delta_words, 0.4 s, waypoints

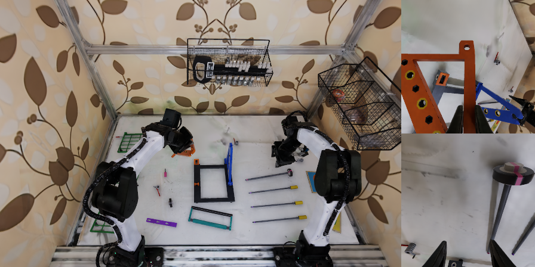R 344 827 514, -14 99 6, 11 8 -99, 49. L -50 733 544, 45 80 38, 69 -59 42, 13. Camera 898, 0 77 63, 100 0 0

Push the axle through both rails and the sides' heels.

R right 71 up 1 near 36 tipnear 3 ccw 2 tipright 13 open 1 L right 13 up 5 near 7 tipnear 23 ccw 17 tipright 20 close 13
